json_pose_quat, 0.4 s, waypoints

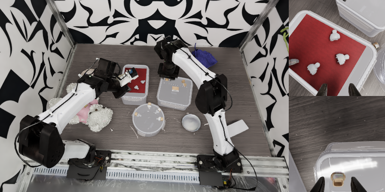R 415 -62 98, 11 -3 -99, -20 -98 1, 33. L 315 141 153, 41 -45 -79, -84 -52 -14, 29. Camera -99 29 843, 47 3 -88, 5 -100 -1
{"right": {"position": [0.415, -0.062, 0.098], "rotation": [0.011, 0.993, -0.101, 0.058], "gripper": 0.033}, "left": {"position": [0.315, 0.141, 0.153], "rotation": [0.095, 0.817, -0.479, 0.308], "gripper": 0.029}}

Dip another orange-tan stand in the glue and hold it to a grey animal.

{"right": {"position": [0.415, -0.062, 0.095], "rotation": [0.011, 0.993, -0.099, 0.061]}, "left": {"position": [0.404, 0.171, 0.159], "rotation": [0.161, 0.815, -0.354, 0.430], "gripper": 0.028}}
